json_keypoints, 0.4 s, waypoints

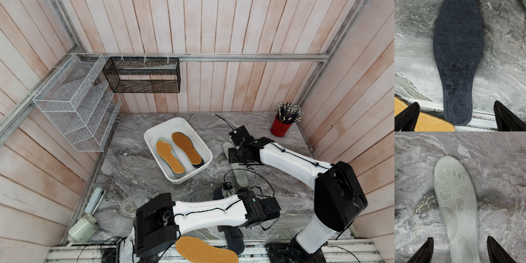R 374 -141 91, 44 -1 -90, 2 -100 3, 67. L 114 -72 81, 19 4 -98, 21 -98 0, 92. Camera -51 61 801, 63 -1 -77, -2 -100 0
{"right": {"points": [321.0, -139.0, 198.8, 373.4, -97.5, 90.1, 375.1, -184.0, 92.4]}, "left": {"points": [91.1, -76.3, 199.1, 126.1, -126.6, 81.7, 102.6, -17.1, 81.2]}}

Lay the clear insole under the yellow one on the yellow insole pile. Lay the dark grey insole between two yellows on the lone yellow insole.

{"right": {"points": [313.6, -150.4, 189.9, 372.2, -108.8, 84.5, 370.7, -195.8, 85.2]}, "left": {"points": [89.9, -75.2, 197.0, 125.3, -123.9, 79.0, 100.7, -14.1, 79.9]}}
